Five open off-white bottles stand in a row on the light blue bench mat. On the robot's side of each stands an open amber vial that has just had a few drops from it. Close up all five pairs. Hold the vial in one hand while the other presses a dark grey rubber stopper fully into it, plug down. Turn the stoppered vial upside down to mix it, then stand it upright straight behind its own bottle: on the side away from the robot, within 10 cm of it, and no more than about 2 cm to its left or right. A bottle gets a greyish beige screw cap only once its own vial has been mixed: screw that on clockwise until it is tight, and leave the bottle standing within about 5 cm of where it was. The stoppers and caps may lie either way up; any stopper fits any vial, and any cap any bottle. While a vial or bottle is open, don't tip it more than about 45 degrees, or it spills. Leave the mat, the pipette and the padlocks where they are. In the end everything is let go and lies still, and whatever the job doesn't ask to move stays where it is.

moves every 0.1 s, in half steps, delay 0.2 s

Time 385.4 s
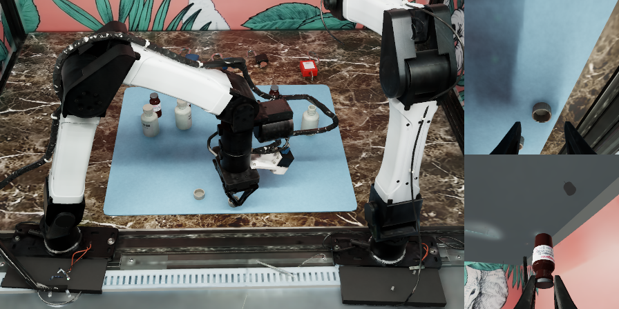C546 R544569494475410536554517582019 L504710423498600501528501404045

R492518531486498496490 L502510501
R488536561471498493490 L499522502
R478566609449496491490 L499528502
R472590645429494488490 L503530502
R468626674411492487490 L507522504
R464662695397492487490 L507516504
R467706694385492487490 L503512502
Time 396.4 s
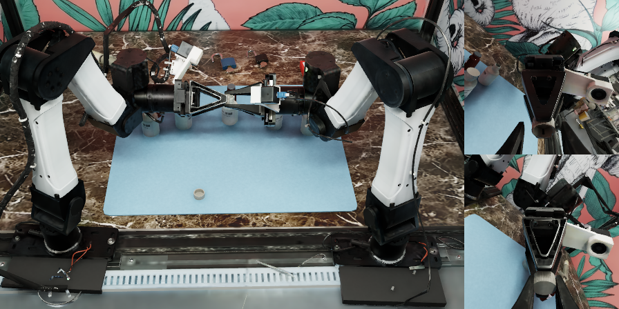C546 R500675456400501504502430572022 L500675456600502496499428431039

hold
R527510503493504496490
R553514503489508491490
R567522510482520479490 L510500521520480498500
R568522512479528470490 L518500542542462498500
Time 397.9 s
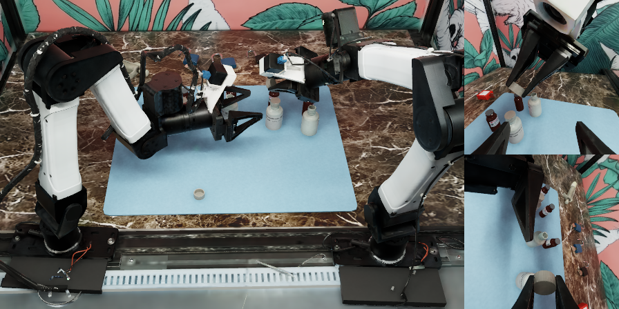C546 R523677471426556538501444583022 L515680459595503531531505405069

R613564482436488396490 L498508511509492501500
R604548478441484406490 L498508506504494500500
R586544469448482425490 L500510504
R568542463456484439490 L500510504
R549542456465486459490 L501508503
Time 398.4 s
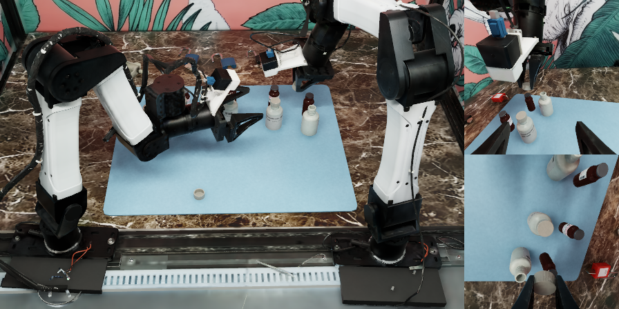C546 R541688482479597516479480596022 L515681461593503538536519409069

R534538458474490474490 L500504500
R522522462482492484490
R515514465485494490490
R513514465485494490490
R511514464484496492490 L498504499
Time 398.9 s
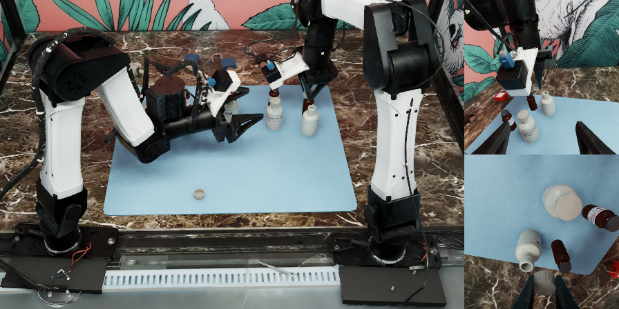C546 R547693482497600506472494596022 L515682461592503540538520410069

R511514464484496492490 L498504499
R511512464484496492490 L498506499
R509512468484496495490 L498504499
R506508475489496495490 L498504499
R505506484492498497490 L498504499
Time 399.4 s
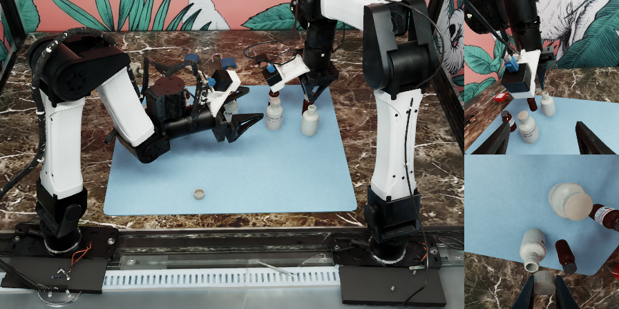C546 R547694480499600503471497596022 L515681461592502540538520410069

R503504492 L498504499
R502502497 L498504499
L498504499
hold
hold
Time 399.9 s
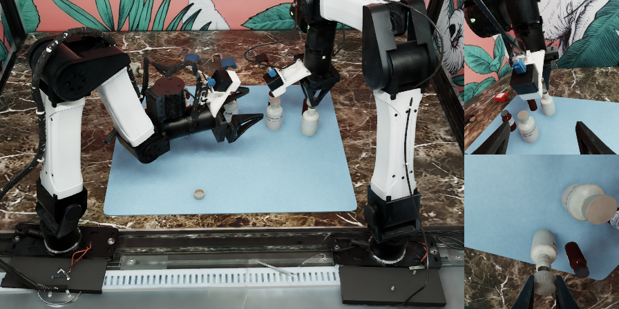C546 R548694477501600498470502595022 L515682461592503540538520410069

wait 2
R499506502
R500512500
R501516503
R498516506
R498512511
R496512510
R498514506
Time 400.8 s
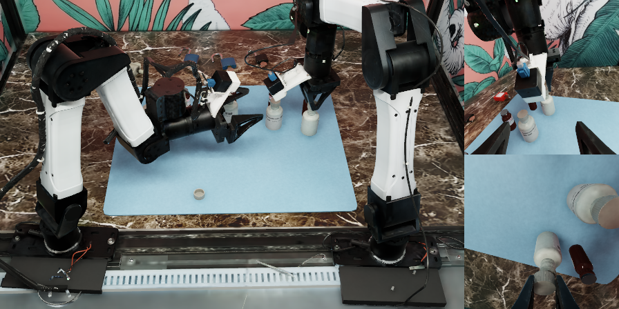C546 R548697476502600497470503595022 L515682461592503540538520410069

R498514506502500501490
R497506508
R498500506502500501490
R498500506
R497500505
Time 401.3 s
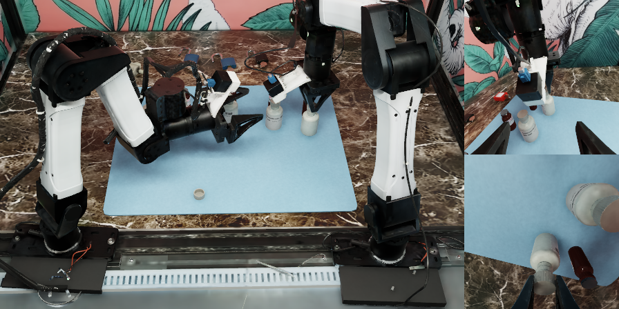C546 R548698477501600498470502595022 L515682461592503539538520410069

R497500505
R497500505
R498500506
R497500505
R497500505
R497500505
R498500503
R498500503
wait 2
R501510498497534501490
R503522492494566498490
R504528490493594496490
R504532486492608497490
R504534486492616497490
R505536484490620496490
R507534485490624496490
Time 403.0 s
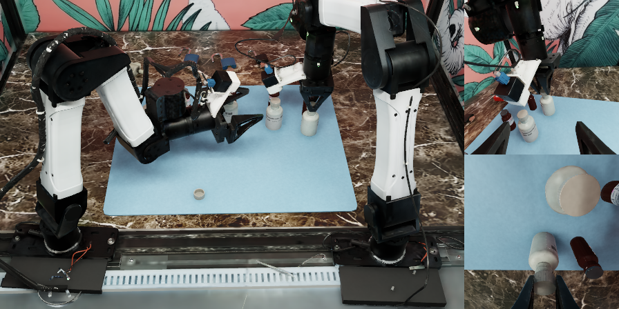C546 R548698477502600499509501600022 L515682461592503539538520410069

R507534485492624495490
R507534485492624495490
R505534484492626495490
R506532487493626496490
R507530488493626496490
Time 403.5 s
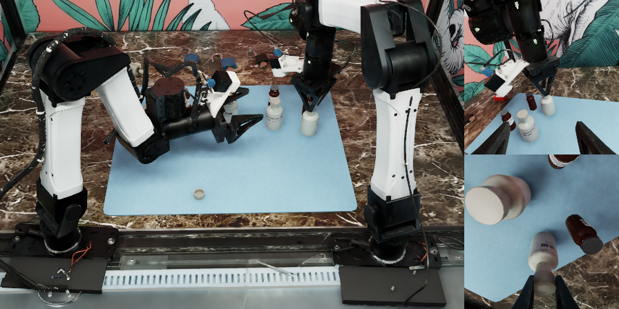C546 R548698477502600499565500576022 L515682461592503539538520410069

R507530488493624496490
R509522486493624496490
R509522486494624494490
R510520488494624494490
R510520488496624495490
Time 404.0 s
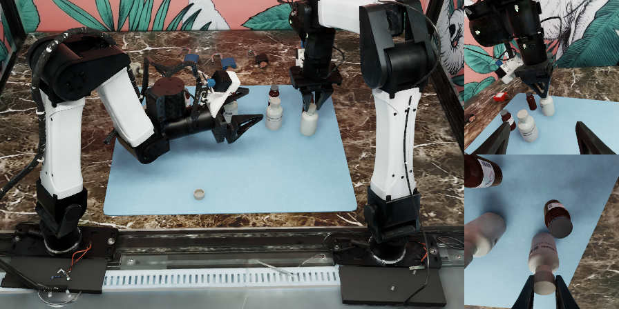C546 R548699477501600498600499507022 L515682461592503539538520410069

R509518486496624495490
R509518486495626497490
R510518485495626497490
R509518486496626495490
R509518486496626495490
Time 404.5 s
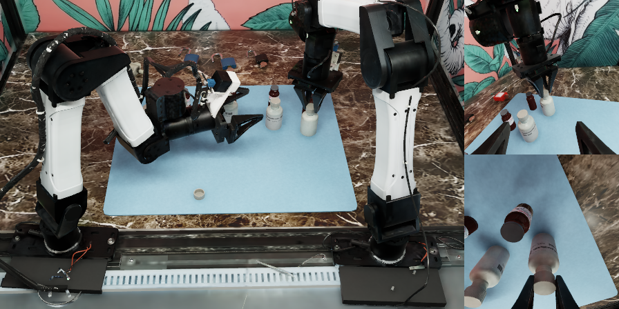C546 R548699477501600498580498440022 L515682461592503539538520410069

R506502494501592498490
R504486500504560500490
R505480503504532500490
R505474503504518500490
R505476503506512502490
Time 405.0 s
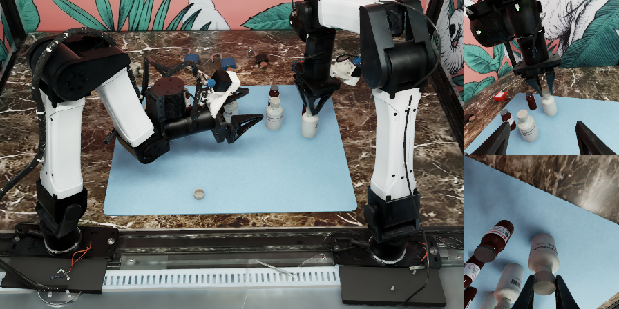C546 R548699476501600496537496407022 L515682461592503539538520410069

R504476505506508502490
R504478505506506502490
R506478506507506500490
R506478506507506500490
R506478506507506500490
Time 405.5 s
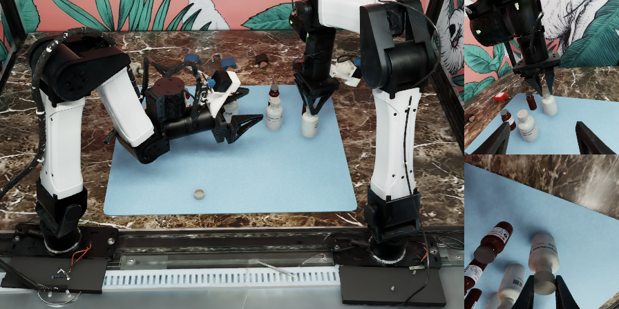C546 R548699476501600496533496406022 L515682461592503539538520410069

R506478506507504500490
R505480503504502500490
R505482503
R505488503
R503496499
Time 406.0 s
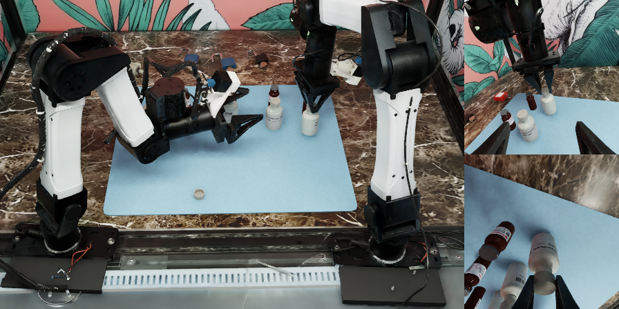C546 R548697477500600498531498405022 L515682461592503539538520410069

hold
hold
hold
R490480496500492507490 L521516508
R481456493500486514490 L541532517
R471444486503452528490 L567540528
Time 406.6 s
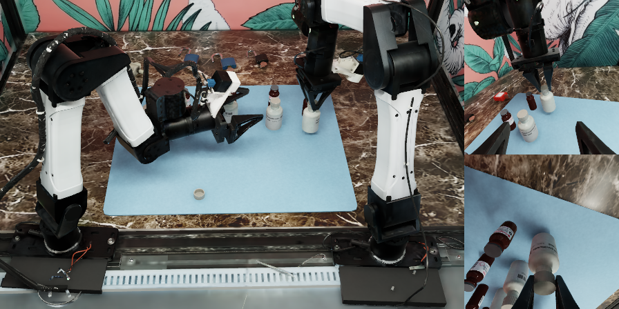C546 R549696477500600498531498405022 L515682461592503539538520410069

R464444482509422539490 L582524535506498494500
R462454474514398545490 L586490540509496489500
R459464472520384546490 L582472542510496488500
R463476469524380541490 L563466535509496489500
R465482469529382537490 L547478527504496493500
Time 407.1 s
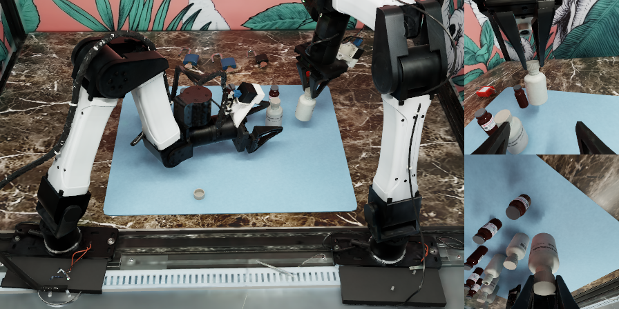C546 R546686476486599502554509417022 L526694465592509537535518408069

R467486474531396534490 L525494516
R467488477530410531490 L515498510
R469490485525430528490 L510494506
R472494492518448523490 L510490506
R476500497512466519490 L510488506
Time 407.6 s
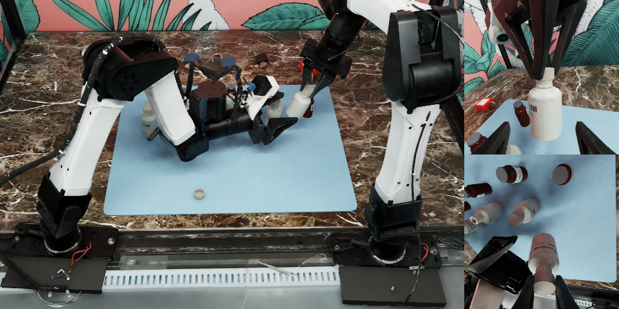C546 R542681470466594501590533471022 L534691469592504538536519409069

R481504497506478516490 L508490505
R482506498504486512490 L502496504
R484506499502492511490 L501500503
R486504500501494510490
R486504500501494510490
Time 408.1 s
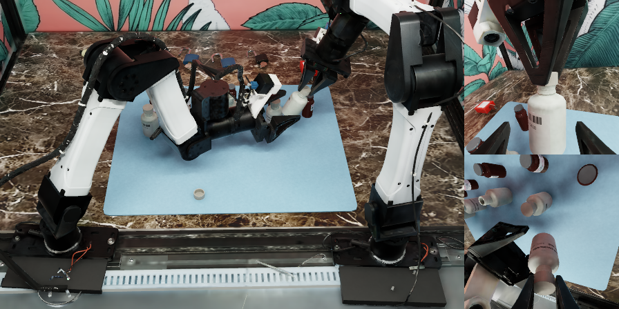C546 R541680469461592500592538487022 L535690470592503539537520409069

R487504501502496508490
R492504502501498506490
R494502501
R496498502
hold
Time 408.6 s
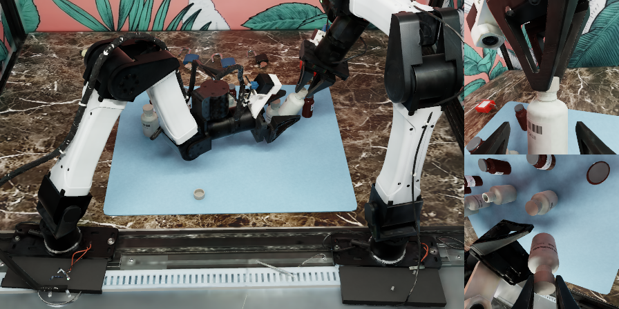C546 R539680469458591500590542490022 L535690470592503539538520409069

hold
hold
L500498500500500500460
L500498500500500500460
L500500500500500500460
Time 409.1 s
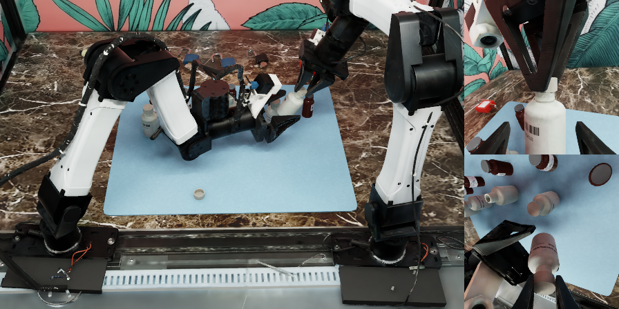C546 R539680469457590500590543490022 L535690470592503539538520409060

L500498500500500500463
L500498500500500500463
L500498500500500500463
R503500499493512500490
R503500499486526500490
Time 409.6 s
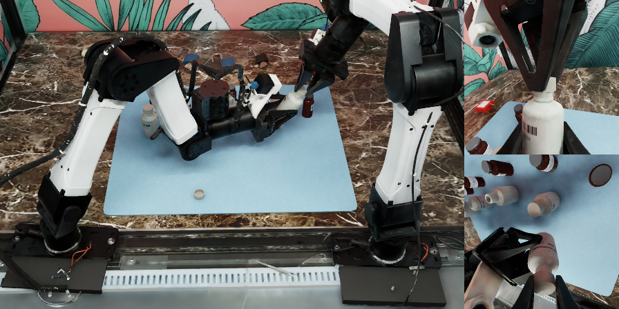C546 R539680469457590500590543490022 L535690470592503539537520409037

R501500498473554502490
R500500500461578501490
R500500500450602501490
R499500497441616503490
R498500499437628503490
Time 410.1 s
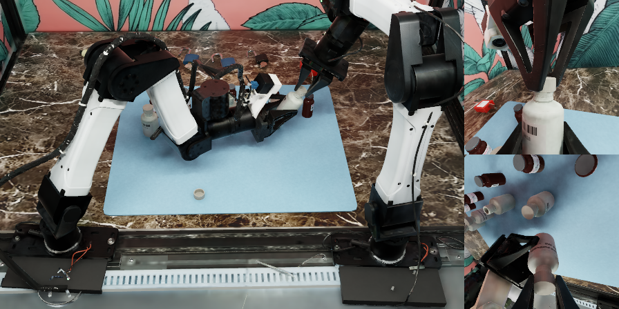C546 R539680469457590500585540466022 L536690470592503538537518409037

R497498501433640505490 L497498505506496502490
R496498500433638505490 L496498507506494502490
R496498500437632505490 L496498507506494502490
R496498500454598506490 L497498505506494502490
R496498500466568505490 L497498505506496502490
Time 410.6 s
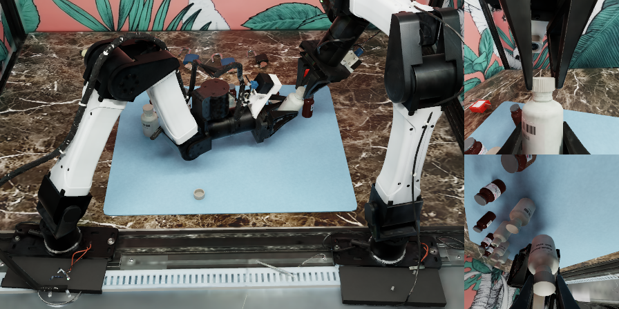C546 R540680469458591500545521413022 L536690469593503537536517408037

R496498500476548504490 L497498505504496500490
R496498500483536504490 L497500505
R496498500486526503490
R497498498488522504490
R498498496491518504490
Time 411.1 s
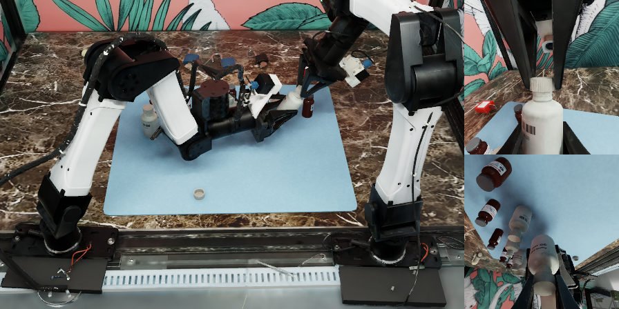C546 R540680470458591501519510402022 L535690470592503539537520409037

R498500496492514502490
R498500496493510503490
R498500496493508503490
R498500496496504502490
R498500496
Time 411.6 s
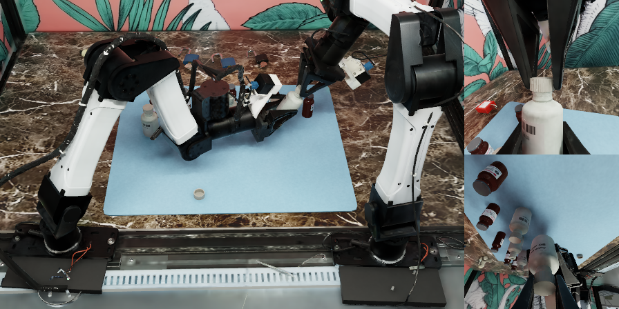C546 R540680470458591501512507401022 L535690470592503539538520410037

R498500496
R498500496
R498500496
R497500498
L501500498500500500533
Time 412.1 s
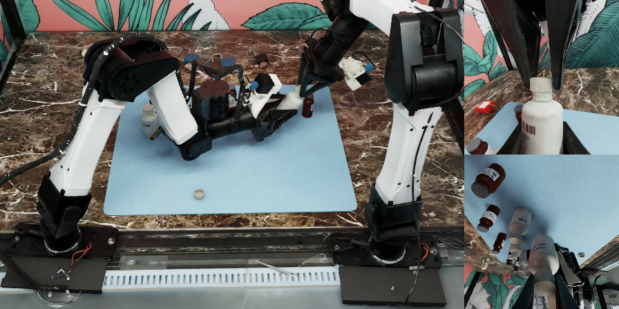C546 R540680470458591501509506401022 L535690470592503539538520409037

L501500498500500500533
L500502500499500502529
R506506502506492494490 L502502494
R510508504507492493490 L503502492
R511506505507492493490 L503502492
R510504506507494493490 L503502492
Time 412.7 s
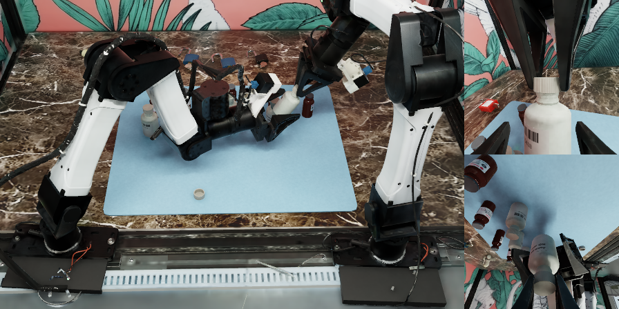C546 R538679469454589499506503400022 L535690471591503541540520411069

R526516514511478476490 L479504484
R541530521515462462490 L455508474495504504500
R556538543521434445490 L430508458488502516500
R563548561524414432490 L420486447482502524500
R547552553518406438490 L427474451477500533500
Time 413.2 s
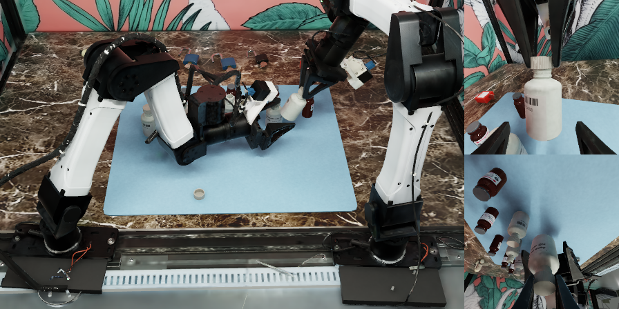C546 R542682470464593500519507402022 L531696467591509539537519409069

R532554535512408448490 L435490454470498543500
R521556516504428460490 L436530452463498559493
R517558511502448471490 L429568443454496573493
R512556510501468479490 L421584438451496580484
R512556507500482486490 L419576434454496584488
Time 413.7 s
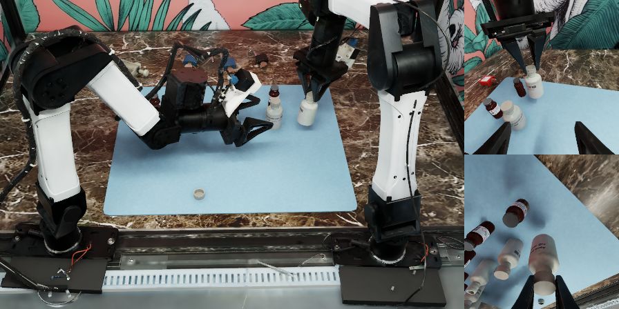C546 R547691477493600498566504425022 L519687458588530537534514407065

R506542509501490491490 L412564430456496588487
R502530508502496494490 L401556425457496594493
R499520509 L384556414456498603495
R500516507 L367558407455500611500
R500516504 L367552407461500610500
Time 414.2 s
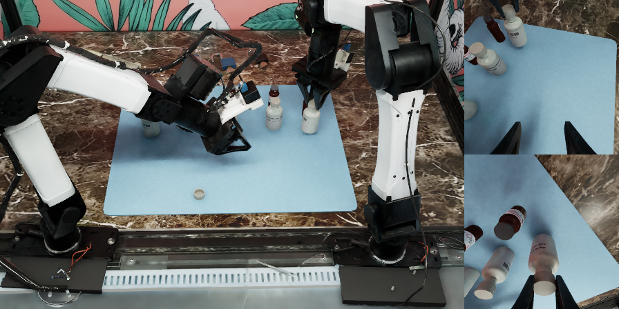C546 R549696477498600499573501432022 L508695446564573524530505405045

R501516503 L371554411464502610500
R501514503 L383564426469500594500
R500512500 L396568444477498578500
R500506500 L416558464486496552500
L441544477492496535500
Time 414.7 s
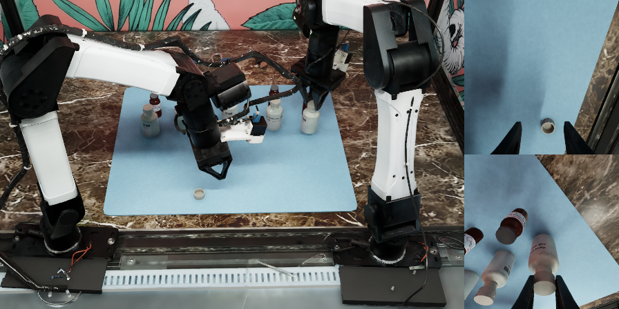C546 R549698478499600499574500432022 L495703432517598505524501403044

L456526487495496523500
L461520487495496518500
L464514489497496517500
L466512490497498517500
L469510490497498517500
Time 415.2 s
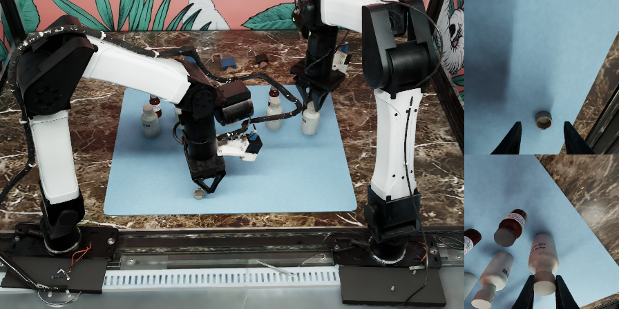C546 R549698478500600499574499432022 L490708430506600501524500403044

L469510490498498515500
L470510491498498515500
L475508491497498512500
L483504494497498508500
L490502496
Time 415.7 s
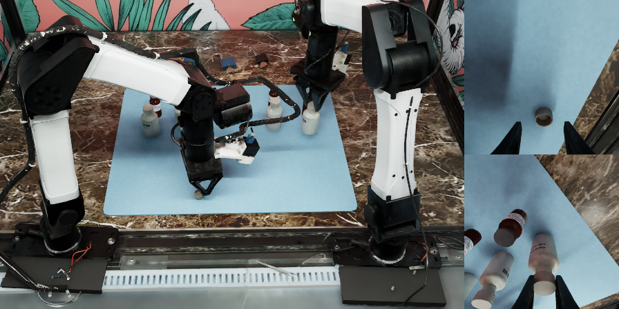C546 R549698478500600499574499432022 L488709429501600501525500403044

L497500498
hold
hold
hold
L503512499
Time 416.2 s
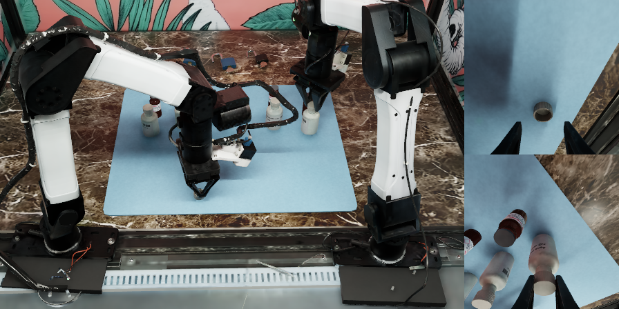C546 R549698478500600499573499432022 L486710429498600500526500403044

L501524498
L503530499
L508530503
L513518506
L515508507503500495500
L513502506503500495500
L513502506
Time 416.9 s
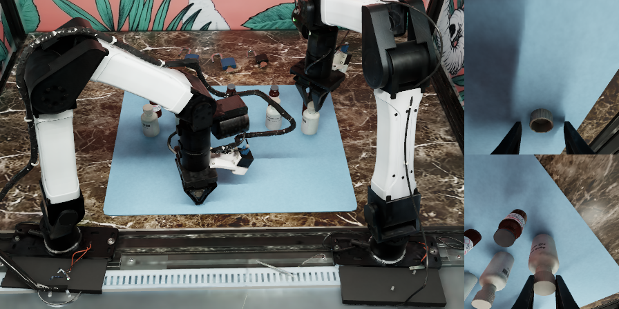C546 R549698478500600499573499432022 L484714428496600499526500403044

L511500505
L511500505
L510500504
L508500503
L505500503
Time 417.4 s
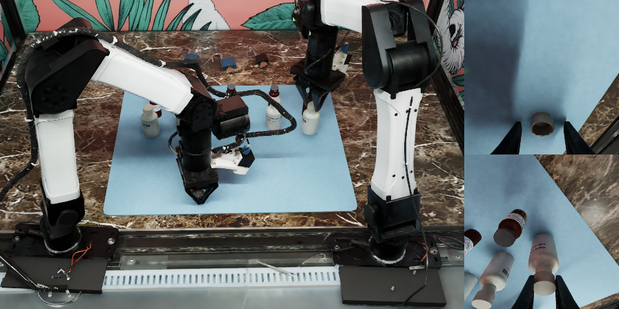C546 R549698478500600499573499432022 L485714428497600500526500403044

hold
hold
hold
R500506500 L500498500500500500460
R500510500 L500498500500500500460
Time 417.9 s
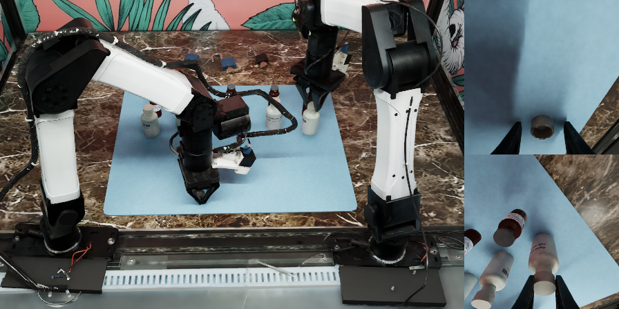C546 R549698478500600499573499432022 L486715428498600500526501403044

R500510500500500500523 L519470500497502486477
R500510500500500500523 L534440498494502475479
R489480514509498508520 L545414512494508446479
R476452530519498515500 L547392523491512421479
R454424528539490532500 L537386538497518401490
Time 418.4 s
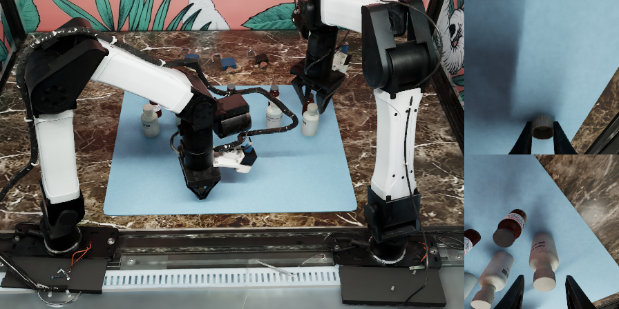C546 R549698478500600499573499432043 L487712428502600499525499403022

R435400525561482546500 L531396541501526394490
R421390502578472559500 L534402540513536390490
R413392488587464565500 L540394545527544387490
R407400491592458568514 L541384547547550385490
R401400496595454570514 L540372549562554383490
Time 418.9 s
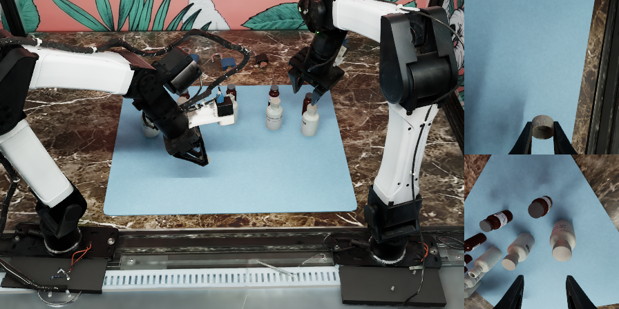C546 R542689476481596520575527440044 L488697438553585497519485403022

R400392498601448569520 L533370545580558389490
R400380493608446569513 L526368540592558395490
R406374488610444565509 L521372534603558404490
R410370481611444563500 L514382530608556415490
R420370477608446557500 L511394528607548428490
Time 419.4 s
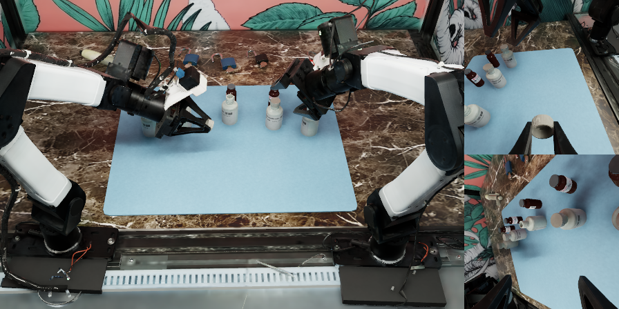C546 R529682466441565548565573480070 L491683449591541501496512401022

R426368472608448554500 L508404524603542438490
R433368467605452550500 L521426508580534452490
R439374461603454546500 L532446499557530463490
R448396462592462542500 L537452490539524475490
R455412467582468538500 L536452488531516482490
